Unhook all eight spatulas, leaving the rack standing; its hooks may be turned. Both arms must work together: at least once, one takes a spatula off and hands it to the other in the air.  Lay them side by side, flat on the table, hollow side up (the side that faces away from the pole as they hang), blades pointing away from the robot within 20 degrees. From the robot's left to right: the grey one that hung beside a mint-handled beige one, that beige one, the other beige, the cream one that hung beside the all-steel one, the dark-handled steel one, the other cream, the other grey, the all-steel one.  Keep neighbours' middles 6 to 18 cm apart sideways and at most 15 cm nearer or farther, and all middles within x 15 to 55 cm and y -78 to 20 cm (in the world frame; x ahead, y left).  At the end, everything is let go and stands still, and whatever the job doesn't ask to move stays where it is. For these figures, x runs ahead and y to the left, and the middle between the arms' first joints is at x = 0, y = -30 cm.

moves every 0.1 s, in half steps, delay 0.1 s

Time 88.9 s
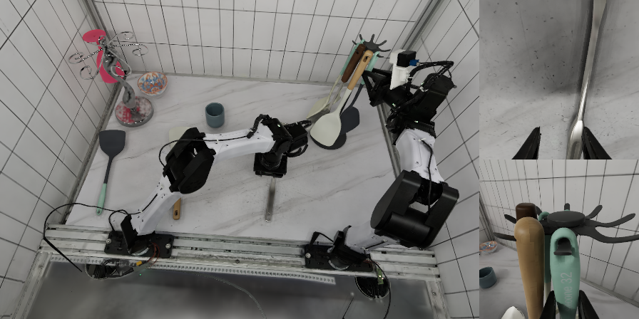C559 R596629407453506588588500547017 L528703362505600508600496491041

R510504471477500489490 L513432513523476460500
R512500465481502489490 L521458513516484473500
R511494461485500491490 L523476512509492483500
R508492465489500493490 L514486505505496490500
R506490466494500494490 L508488501503498492500
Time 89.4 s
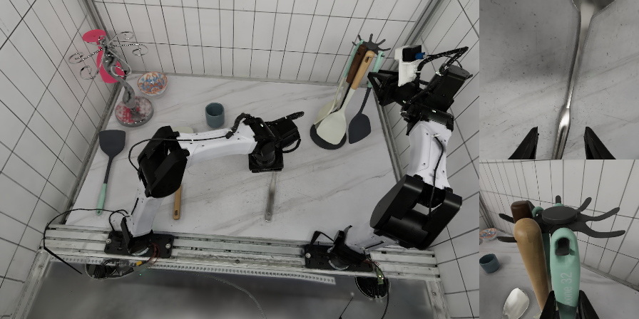C559 R599629403455519587589501546017 L529695363518597519598482500044

R504492468 L506488500502498494500
R502490470 L504486498502498494500
R502484472 L504484500
R502484472 L504484500
R500484472504496496490 L502486500
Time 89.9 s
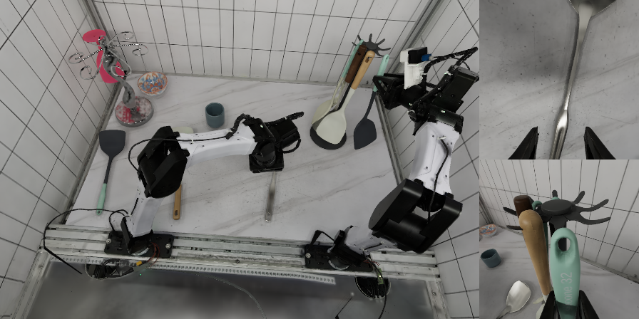C559 R601629399456522587589503545017 L529695363519596519598480501044

R498482474504496496490 L502492498
R495482480506494496490
R493482484506496498490
R491484489506496498490
R493484488504496498490
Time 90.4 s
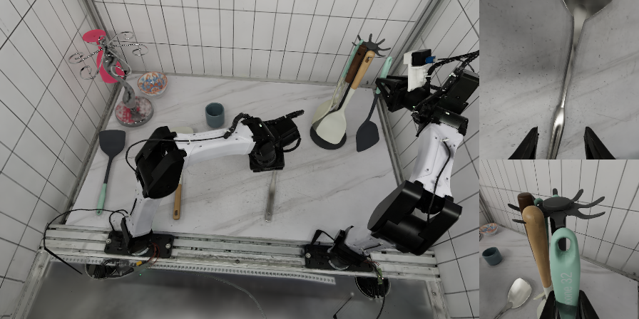C559 R602629397455522587589502545017 L530694363520596520598479500044

R493486488504496498490
R493486488504496498490
R493486490
R496488494
R498494498
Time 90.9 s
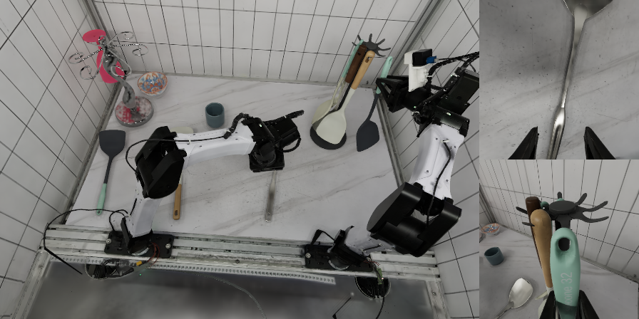C559 R601627396454521586588501547017 L530694363520596520598479500044

hold
R502504500
R502504500
hold
hold
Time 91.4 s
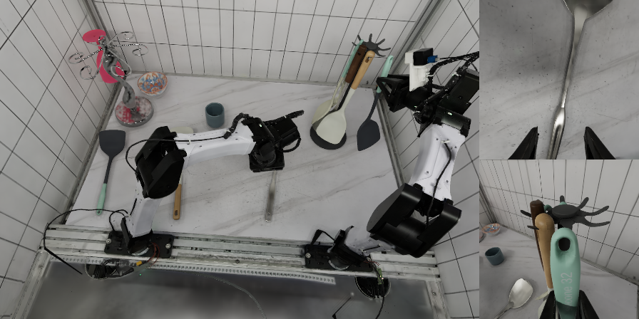C559 R601627396454521586588500547017 L530694363520596520598479500044

hold
R512502475503506510490 L492488501505492492500
R523502450507510522490 L484476501513484481500
R522504434510516533490 L480460503518478473500
R512498437513518541490 L489440513524474464500
R495494458513522545490 L501434520527472460500
R488490473513526547490 L501444522527470460500
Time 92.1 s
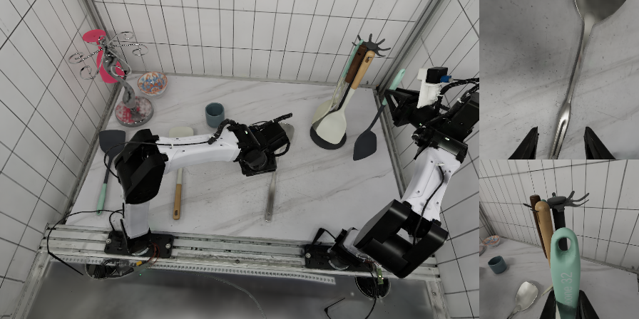C559 R605629384461510592592513537017 L523690361529591529594467509044

R481490489511530549490 L497452522528470462500
R482492503509536549490 L498452524528470462500
R479494515505540552490 L498448528527468460500
R483500521503546552490 L498444530529468458500
R484506527502550554490 L496444530529468458500
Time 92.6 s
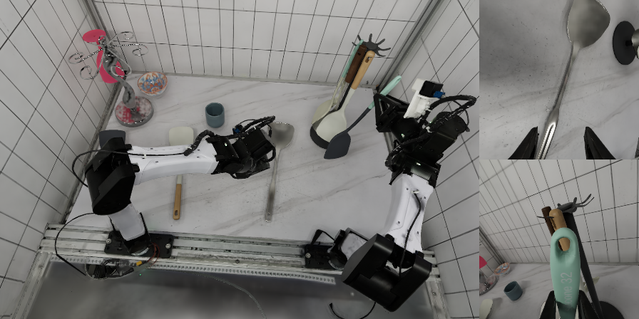C559 R595629381473498596590536526017 L519685361539579547584448518044

R486514531500554554490 L494444530527468458500
R486520533498556554490 L494444532527468458500
R486526533498556556490 L492444533527468458500
R484532527500556556490 L490444533529468458500
R482536525502554558490 L490442533529468458500
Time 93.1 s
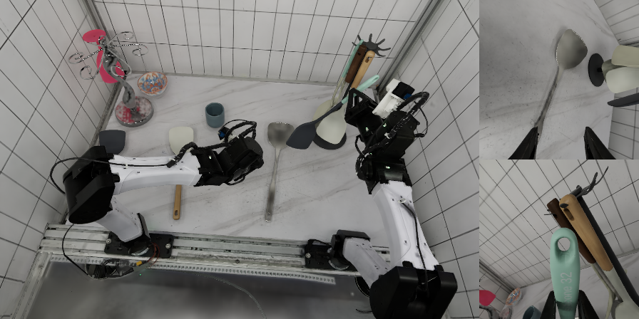C559 R580632386491497600579560509017 L515680364544563564568430523044

R480540523502550558490 L488440535529468458500
R477542522504546558490 L486440535529466458500
R473540516506540558490 L484440535529466456500
R467538512510536555490 L482440533527468456500
R462538509510532555490 L480438533527468456500
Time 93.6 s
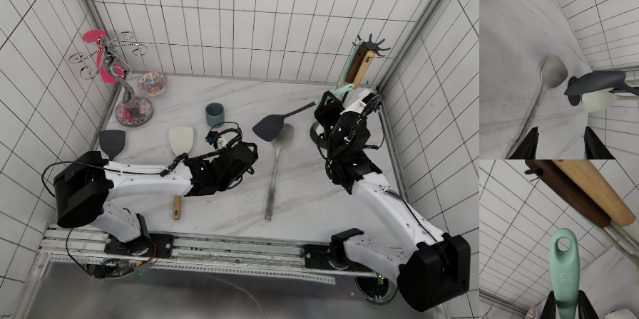C559 R566642389507501600560580495017 L511675367542545579549416522044

R458540509512528555490 L478436534529468456500
R456542507512524555490 L478438534529468456500
R454542505512522553490 L476440532529468456500
R450542503514518553490 L476442532527468456500
R448540501514516553490 L474448532527468456500
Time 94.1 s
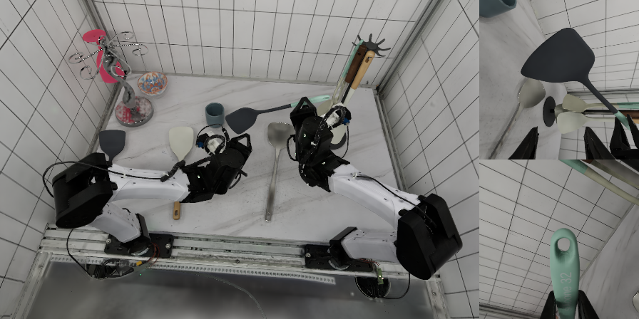C559 R552652391513503599538592492017 L507668372535523591526404514044

R472524500513516543490 L484466525520476469500
R474518500513514539490 L482472525518478471500
R476512500515514539490 L482472523516480473500
R470516502513512537490 L482474523516480475500
R476510502512508529490 L485482517513484483500
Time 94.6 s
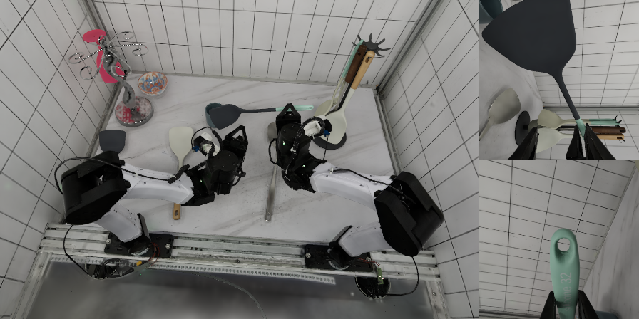C559 R542660392515503599521598493017 L504664374527508596507400506044

R484502501512508527490 L489488515509488491500
R486498501512508527490 L491494513506492496500
R482502499510508525490 L495498510
R482506499507508522490 L497504510
R486506499507508520490 L497506510
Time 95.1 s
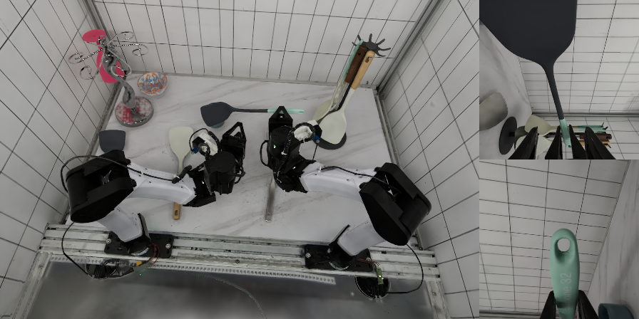C559 R538662392515502599511599496017 L503662375523503597501400503044

R490506501507508520490 L499506508
R488506501507506518490 L500502504
R488506501507506518490
R492504499507506516490
R496500498507506514490
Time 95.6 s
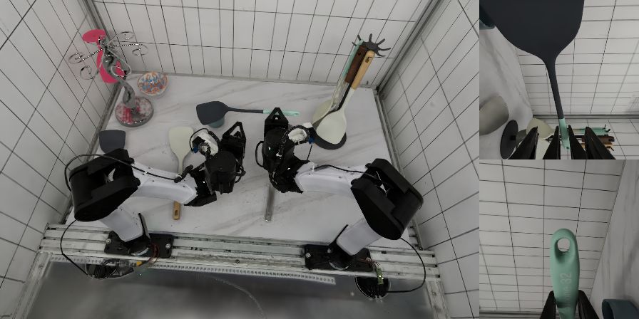C559 R535664392515502599507600497017 L503662376522503598502400502044

R500498498505508512490
R502500498505508510490
R502502498505508510490
R502504498503506508490
R502502500503506508490
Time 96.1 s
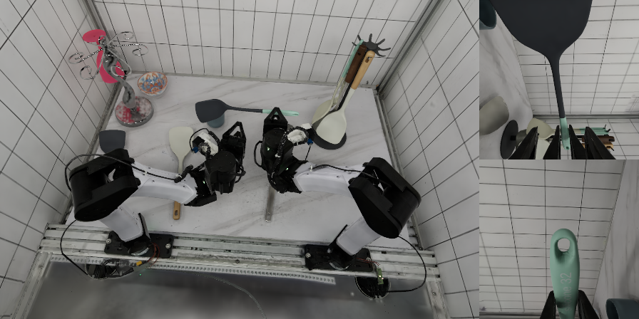C559 R535664392516501599504600499017 L503662376522503598502400502044

R502500500502504506490
hold
hold
hold
hold
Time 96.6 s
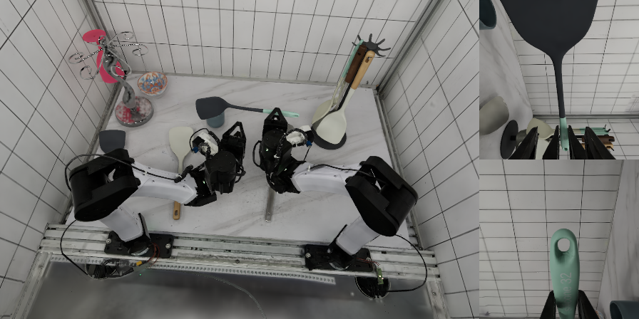C559 R535663392518500598501600500017 L503662376522503598502400502044

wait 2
L513498519
L525498540
L532498558
L534498564
L534498562
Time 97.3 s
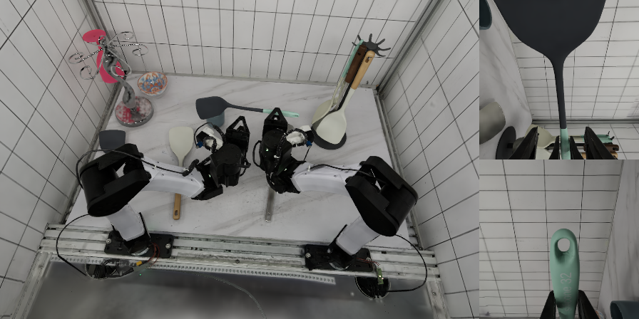C559 R535663392518500598501600500017 L506663384519503598502400502044

L534498564500508500500
L530498558500508502500
L526500552498508502500
L520502535498508502500
L518502523498508502500
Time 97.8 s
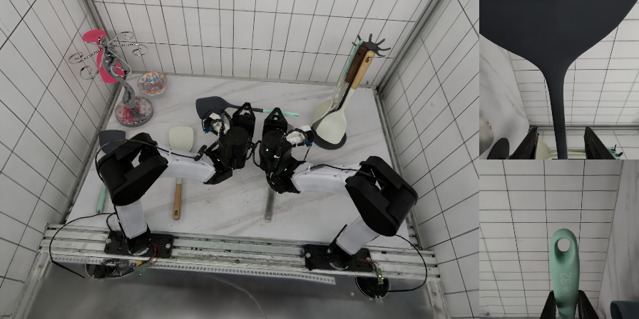C559 R535663392518500598501600500017 L510662396519503598502400503044

L513504509500506500500
L510502505
L508502501
L508496501
L506494502500504498460
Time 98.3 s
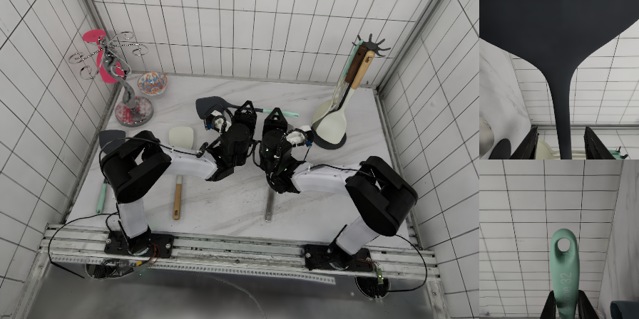C559 R535663392518500598501600500017 L511663397520504598503400503044

L506494502500504498460
L506496502500502498478
L504508500498502506491
L504508500498502506491
L504508500498502506491
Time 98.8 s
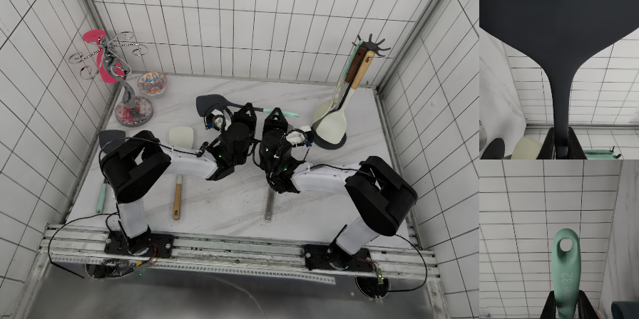C559 R535664392519500598499600500017 L511662398521502598499400502010

R498500498500498496534 L502508500498502506491
R498500498500498496534 L502508500498502506491
R500500498500498496526 L502506498
L498494500
R504502500 L496488500504498494491
R504502500 L496488500504498494491
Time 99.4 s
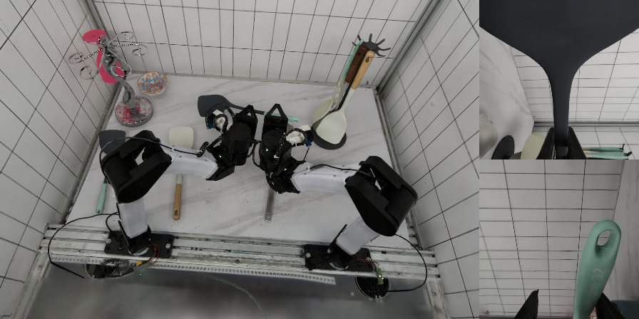C559 R535663392518500598502600500049 L512664398522505597505400504010

R504498474498502498500 L496488500504498494491
R505498448498502494500 L496488500504498494491
R521488428495502480500 L493496515498502500491
R545484425492506466500 L492506531493508509491
R570480443489510453500 L493516522485518519491
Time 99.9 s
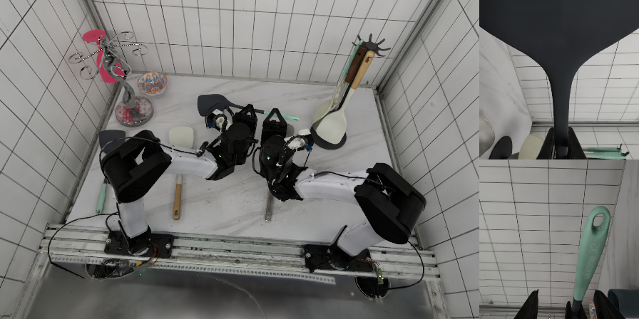C559 R534660383513498599506600501049 L511664399523506597505400505010

R577484459486512443500 L501520508480526527491
R578490475484510437500 L513520479476534534491
R581496485481510431500 L515510461476536534491
R580498493479508429500 L513508451474536536491
R574498495479504429500 L508516447472536536491
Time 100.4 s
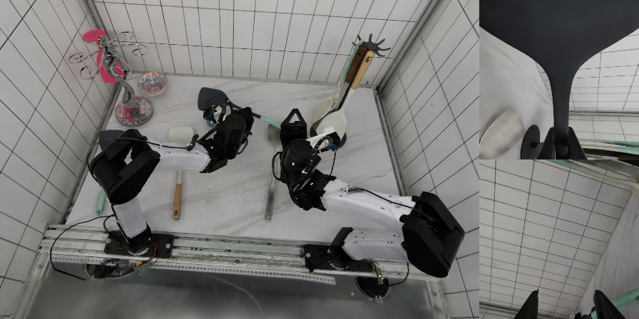C559 R550649377520496598534594497049 L511670399536525590526405516010

R568500501477502429500 L508522443472536538491
R566502504475500429500 L506522439472534538491
R563504508475500429487 L506520437473534540491
R559502510475498431487 L506518433472534538491
R553496514477496433492 L505516429474534538491
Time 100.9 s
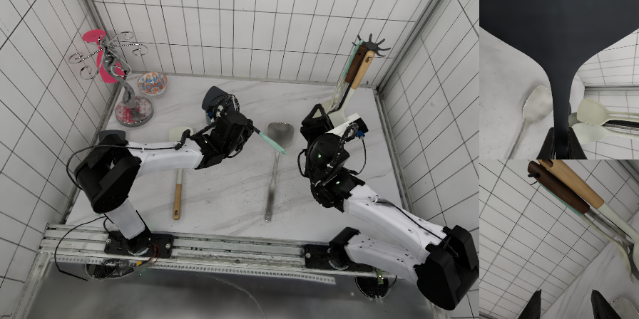C559 R566643377523496597566574487037 L512675390543549576551417524010

R551490517480496435500 L503518424472534538491
R548482521482496437500 L505520422472536538491
R546478523484494439500 L503518422472536538491
R544478529484494441500 L501520424473536540491
R542478531486494441500 L499526426473534540491
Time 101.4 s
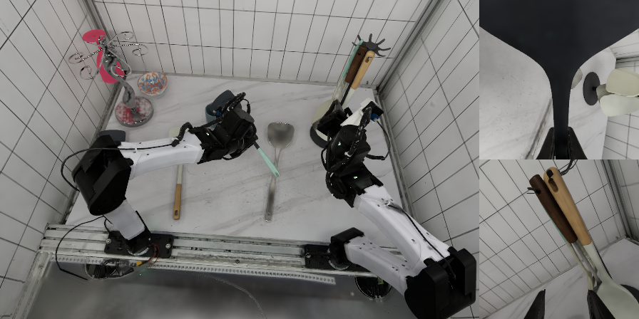C559 R579640381524498597588544479037 L514679380544570557572435524010

R539482538486494441500 L497536426473534542491
R535486544484494441500 L495552428471534544491
R532488552486494443500 L491560428469534546491
R530484556488494443500 L491556430469534546491
R517484539495494460500 L491552432469534546491
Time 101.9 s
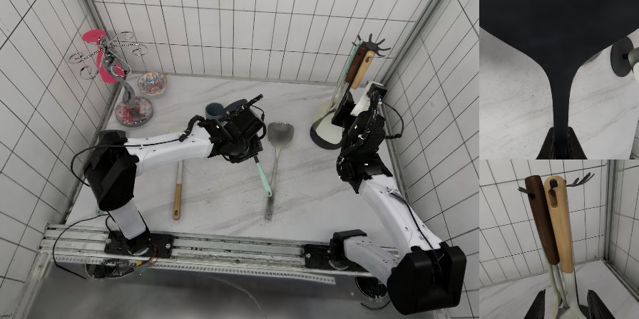C559 R588638390523501597597507477037 L516685370536586536589456515010

R505480522500494476500 L492550434469534546491
R498476506507496489500 L488554435469534546491
R500474502508498497500 L484556435469534546491
R504476502508500499500 L480554439471532544491
R504480502506502502500 L478548445473528542491
